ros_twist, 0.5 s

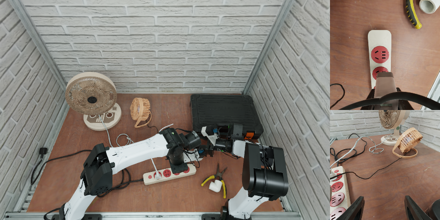R 321 -197 118, 30 92 -24, 95 -31 -2, 57. L 205 -116 99, 2 -15 -99, -98 -22 2, 26. Camera -110 -55 881, 63 0 -78, 0 -100 0

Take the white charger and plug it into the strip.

right_twist: {linear: {x: 0.000, y: 0.000, z: 0.000}, angular: {x: 0.00, y: 0.00, z: 0.00}}
right_gripper: {position: 0.057}
left_twist: {linear: {x: 0.000, y: 0.002, z: 0.000}, angular: {x: 0.01, y: 0.00, z: 0.00}}
left_gripper: {position: 0.000}
